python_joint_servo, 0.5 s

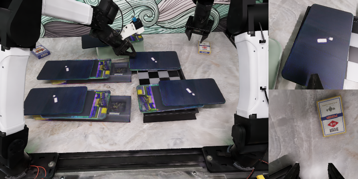R joints 2 131 117 -61 6 29, 508 -299 92, 28 -10 -96, -46 -89 -4, 47. L joints -28 123 92 -26 29 36, 419 -20 88, 18 -66 -73, -96 -28 2, 0. Camera -218 -13 508, 71 -1 -70, -3 -100 -2
right.servo_j([0.043, 2.284, 2.036, -1.058, 0.111, 0.514])
right.gripper.move(0.047)
left.servo_j([-0.493, 2.141, 1.604, -0.461, 0.513, 0.621])
left.gripper.move(0.000)

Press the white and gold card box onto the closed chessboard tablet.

right.servo_j([-0.067, 2.489, 2.359, -1.121, 0.084, 0.271])
right.gripper.move(0.090)
